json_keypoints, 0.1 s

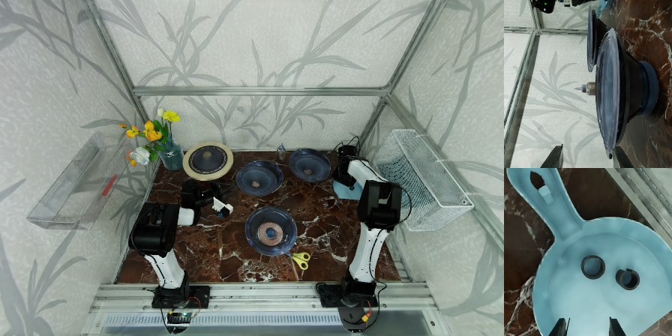R 481 -414 62, 28 -35 -89, -65 -76 9, 34. L 386 135 137, 48 -87 -13, -11 9 -99, 37. Camera -116 47 890, 64 0 -77, 0 -100 0
{"right": {"points": [446.6, -371.7, 168.8, 497.9, -393.3, 59.2, 463.1, -434.1, 64.2]}, "left": {"points": [328.9, 239.3, 152.2, 383.3, 137.6, 108.6, 389.4, 132.6, 165.4]}}

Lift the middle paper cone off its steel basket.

{"right": {"points": [446.6, -371.7, 168.9, 497.7, -393.6, 59.3, 463.3, -433.9, 64.2]}, "left": {"points": [338.2, 234.1, 144.6, 393.0, 131.8, 102.6, 397.5, 126.9, 160.1]}}
